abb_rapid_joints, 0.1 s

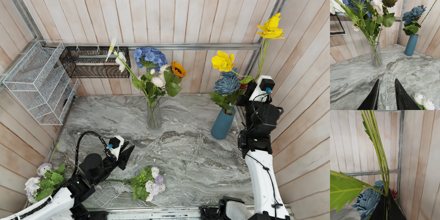R joints -12 62 55 22 -3 1, 371 -382 455, 95 -16 25, -16 -99 -2, 3. L joints -41 47 17 21 -3 0, 250 99 211, 78 -61 -17, -62 -79 0, 30. Camera -117 -42 901, 63 -2 -77, -3 -100 0
T_ROB_R: MoveAbsJ [-12.2,61.6,55.2,21.8,-3.3,1.4], vmax, fine, tool0;
T_ROB_R: g_MoveTo 3.4;
T_ROB_L: MoveAbsJ [-41.2,47.2,17.0,20.8,-3.4,-0.3], vmax, fine, tool0;
T_ROB_L: g_MoveTo 29.6;

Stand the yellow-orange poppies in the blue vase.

T_ROB_R: MoveAbsJ [-11.9,63.0,55.4,21.2,-1.8,0.8], vmax, fine, tool0;
T_ROB_R: g_MoveTo 0.0;
T_ROB_L: g_MoveTo 30.0;
